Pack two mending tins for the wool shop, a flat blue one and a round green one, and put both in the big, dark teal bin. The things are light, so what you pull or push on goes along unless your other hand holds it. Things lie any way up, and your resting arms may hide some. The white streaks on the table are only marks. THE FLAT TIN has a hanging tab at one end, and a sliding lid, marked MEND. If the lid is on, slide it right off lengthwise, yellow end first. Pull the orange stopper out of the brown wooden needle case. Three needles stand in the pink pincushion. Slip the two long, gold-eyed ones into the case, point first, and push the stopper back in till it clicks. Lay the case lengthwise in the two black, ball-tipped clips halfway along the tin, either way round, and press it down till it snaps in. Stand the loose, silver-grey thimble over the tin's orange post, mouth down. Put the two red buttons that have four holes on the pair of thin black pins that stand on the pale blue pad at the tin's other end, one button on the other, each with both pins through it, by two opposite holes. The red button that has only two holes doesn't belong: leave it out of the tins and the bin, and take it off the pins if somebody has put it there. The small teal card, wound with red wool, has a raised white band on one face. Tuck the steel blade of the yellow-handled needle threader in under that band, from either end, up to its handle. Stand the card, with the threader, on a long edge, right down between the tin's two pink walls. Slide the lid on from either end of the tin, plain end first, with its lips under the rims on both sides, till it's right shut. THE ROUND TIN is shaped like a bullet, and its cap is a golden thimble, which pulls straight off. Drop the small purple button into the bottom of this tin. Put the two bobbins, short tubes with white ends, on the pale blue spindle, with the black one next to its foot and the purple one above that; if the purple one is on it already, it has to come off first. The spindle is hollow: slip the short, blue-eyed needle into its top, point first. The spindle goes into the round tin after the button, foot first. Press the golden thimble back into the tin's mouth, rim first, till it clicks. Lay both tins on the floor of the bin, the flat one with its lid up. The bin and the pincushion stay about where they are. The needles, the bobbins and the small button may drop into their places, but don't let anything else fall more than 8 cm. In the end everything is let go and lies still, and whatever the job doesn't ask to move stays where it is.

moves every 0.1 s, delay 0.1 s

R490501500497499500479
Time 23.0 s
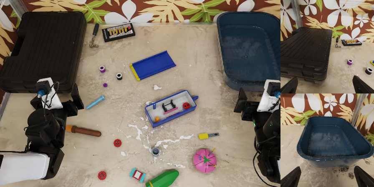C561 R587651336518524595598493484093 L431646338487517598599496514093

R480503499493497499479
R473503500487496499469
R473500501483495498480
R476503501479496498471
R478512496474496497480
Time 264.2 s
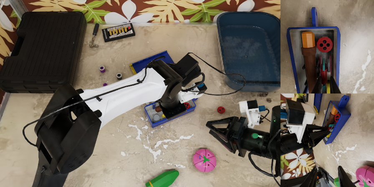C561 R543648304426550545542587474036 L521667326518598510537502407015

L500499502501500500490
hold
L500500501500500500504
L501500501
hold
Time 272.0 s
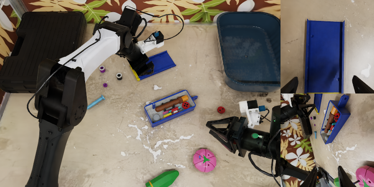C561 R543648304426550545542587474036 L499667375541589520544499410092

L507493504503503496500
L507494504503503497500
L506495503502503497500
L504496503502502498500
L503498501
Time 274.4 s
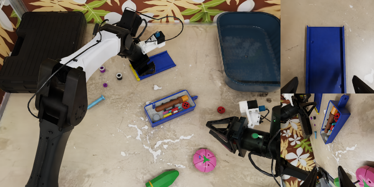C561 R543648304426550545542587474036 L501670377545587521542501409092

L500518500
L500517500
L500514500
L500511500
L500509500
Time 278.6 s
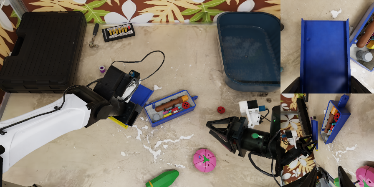C561 R543648304426550545542587474036 L482661322522590539588499452081

L485487470506478497490
L482491467505477498490
L480493467505477499490
L479497467504477500490
L477500466504476500490
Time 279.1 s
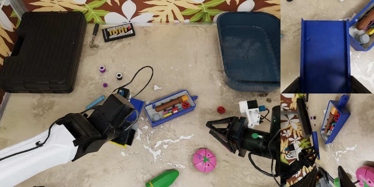C561 R543648304426550545542587474036 L478661308515589544595499469081

L477503467504476500490
L478509473504478500490
L481512482505481500490
L483513489505483500490
L487508494506486500490
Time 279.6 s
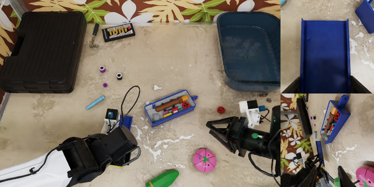C561 R543648304426550545542587474036 L472668295504590544599501489081

L492506500506490499490
L495506504506493499490
L496507506506495499490
L498504506506496500490
L499502507506497500490
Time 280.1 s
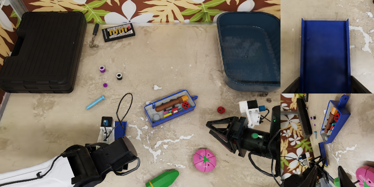C561 R543648304426550545542587474036 L471673293502589545600500495081

L499502507506497500490
L498503506506498500490
L497504506505498500490
L497502504504498501490
L497501502503499501490
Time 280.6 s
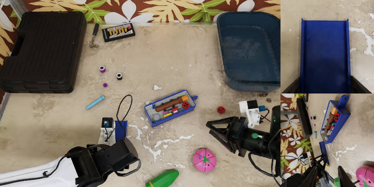C561 R543648304426550545542587474036 L471674295502588548600499497081

L496500501
L496500500
L496500500
L496500500
L496500500501499501514
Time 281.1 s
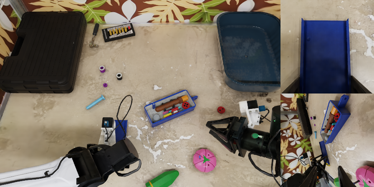C561 R543648304426550545542587474036 L471675295502587549600499497082

L496499500501499501510
L497499500501499501507
L497499500
L498499500
L498498500
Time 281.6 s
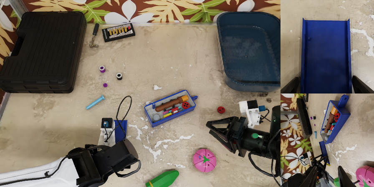C561 R543648304426550545542587474036 L471675295501587549600500498090

hold
hold
hold
L501499501
L502499501
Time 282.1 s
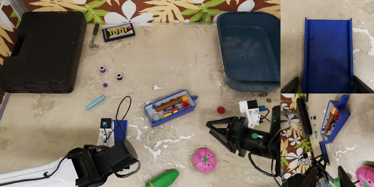C561 R543648304426550545542587474036 L470675295500587549600501498090

L502499501
L502499501
L501499501
L501499501
L502499501
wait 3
R487494498499499498517 L501490498
R475489495499498497517 L501481494
R464487495497496492533 L495474494
R462488499497498488525 L487472496500498500500
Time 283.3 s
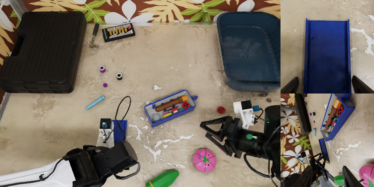C561 R536646301424552540546585476064 L471670294503586550600499497090

R470493503496501486513 L481479496498497502500
R474500503496502485517 L470484498497496504500
R476503502495502484516 L461486500496494504500
R472501501496500483508 L456485501495494503500
R471501500496499483500 L455487499494496503500
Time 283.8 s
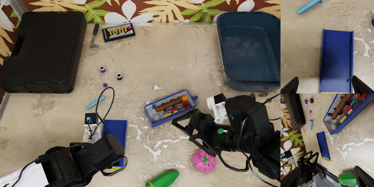C561 R520643300431566530562575477092 L460661296499585552600497507090

R472502499496499482500 L456490497492499503500
R473504498496499482500 L458491496492500503500
R485505499497501486500 L475495494493503502500
R486506498497501486500 L478494495493505502500
R484506497497500484500 L476491498493504500500
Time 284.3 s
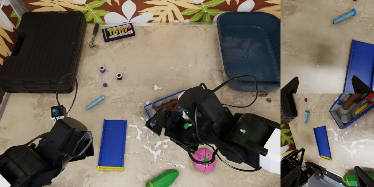C561 R507643300443579523576561478092 L442657296492588547598500517090

R473504495496497483500 L466486501494500499500
R483504496497498487500 L480488501496504498500
R486507496497499485500 L483489501496507498500
R485509495496498483500 L480489501495507498500
R474508494496496481500 L469485504496502498500
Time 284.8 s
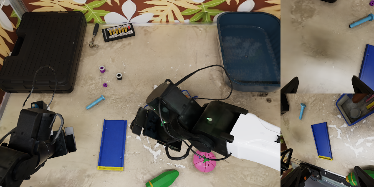C561 R496643299453587517585550481092 L429653297488589543597501526090

R485508494497498485500 L483488504498505498500
R487511493497498483500 L489491505498508498500
R485513492496497480500 L489491505498509497500
R479512494496496481500 L485490506499506497500
R479521491496495479500 L493491507501506497500
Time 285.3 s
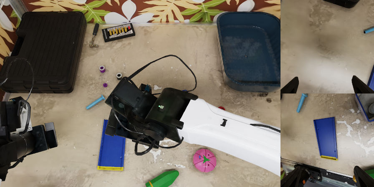C561 R481644298465593511592537486092 L417649298485591539595503531090

R485526489495494476500 L504495506501509497500
R488524491496495478500 L508496506502508497500
R496531490496494477500 L507496506502506497500
R506534491496494477500 L506496506502505497500
R508533493497494479500 L505496505502504497500
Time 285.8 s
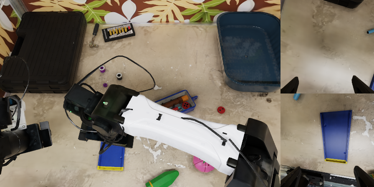C561 R469654297483598503598518492092 L418649298488591539597502526090

R509531493497495481500 L504496505502503498500
R512527493498496484500 L502496504
R512521494499497487500 L501498502
R512518494499497489500
R510516496500498491500
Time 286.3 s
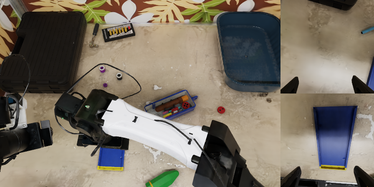C561 R469661296492600500600508495092 L419648299490591541597500523090

R508516496500498492500
R508517496500498492500
R507518496500498492500
R507517497501498493500
R507513497501498494500
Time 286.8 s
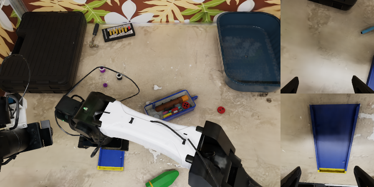C561 R469664296495600499600505495092 L419648299491591541597500523090

R507509498501498494500
R508509497501499494500
R508509497501499494500
R508509497501499494500
R508509497500499494500
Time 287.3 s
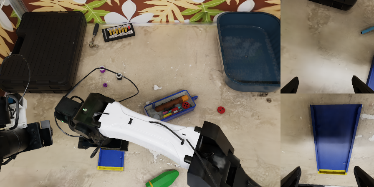C561 R468665296496600500600504496092 L419648299491591541597500523090

R508508497500499495500
R507505498499500496500
R504501499
R502500499
hold
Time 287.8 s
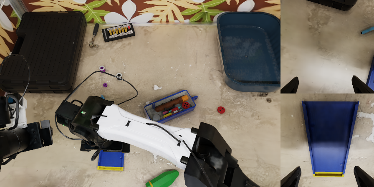C561 R471667295500600499600500497092 L419648299490591541597500523090

hold
R499499501
R498498501
R498499501
R498498501
hold
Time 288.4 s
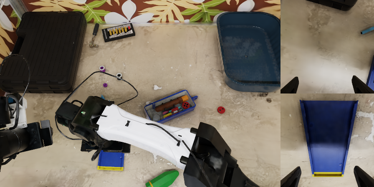C561 R471667295500600499600500497092 L419648299490591541597500523090

hold
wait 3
R501507500
R502513500500501500500
R502514500
R500512501
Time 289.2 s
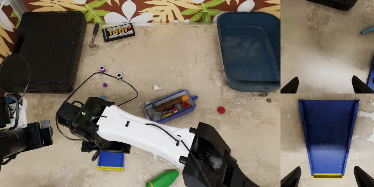C561 R472670294502600498600498497092 L419648299490591541597500523090

R497508502501502503500
R497506502501502503500
R498506502501502502500
R496503502501502503500
R497503502501502503500
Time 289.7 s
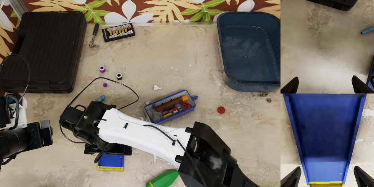C561 R471673295502600499600498497092 L419648299490591541597500523090

R498505502
R499506502
R498504502
R499503502
R498500502
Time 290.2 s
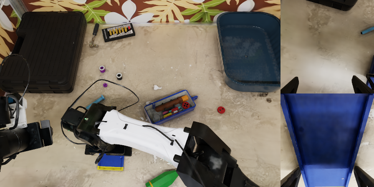C561 R471676295501600499600499496092 L419648299490591541597500523090

R498500502
R498500502
R498500502
hold
hold
R500499500501500501482
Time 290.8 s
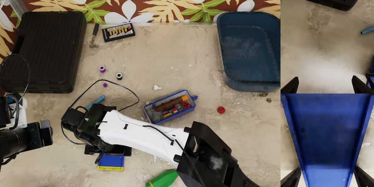C561 R471676295500600499600500496092 L419648299490591541597500523090

R500499500501500500482
R500499500500500500491
R500499501500500500494
R500499501500500500494
R500499500500500500494
R500499500500500500504
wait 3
R500485500 L504487501502500499500
R501471500 L509473501503500498500
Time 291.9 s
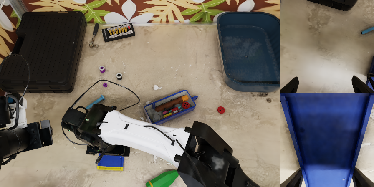C561 R471675295500600499600500495081 L419647299491591541597499524090

R511463506501501507500 L512456501509499493500
R523461510502502513500 L514446500514499489500
R530464510503502519500 L519449497516499484500
R516460516505502527500 L524455495515500481500
R497465515506500527500 L524470496510502484500
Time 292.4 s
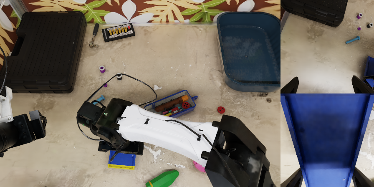C561 R484666296492600500599508490081 L422629301499582557596485525090

R492471512506499527500 L531475497509504483500
R495476510506498527500 L538476499509505481500
R498479507505498523500 L535478499509504483500
R499472511506498526500 L539477500510504481500
R497467515507498529500 L541479501510503480500
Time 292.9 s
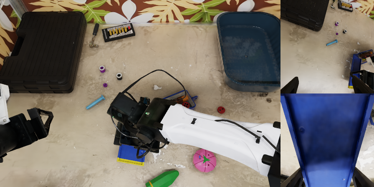C561 R489662299470595506594531487081 L434621300516574565591464518090

R497471511506498525500 L534482502509502483500
R498468511507498526500 L536485503509502481500
R498467512508497529500 L537489505507502478500
R499471508507497524500 L531491505506502482500
R500467511508497526500 L532489506506502481500
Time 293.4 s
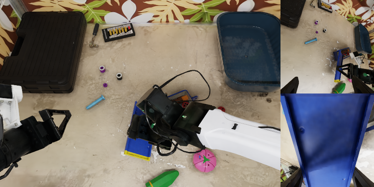C561 R497658301449586511584552484081 L449617299538562568582443507090

R499463513509497529500 L536488507507503479500
R498468508508496525500 L530491506506502483500
R501465510509497526500 L532490507506502481500
R500461511510497529500 L534488509506502479500
R500466507509496525500 L527489508506502483500
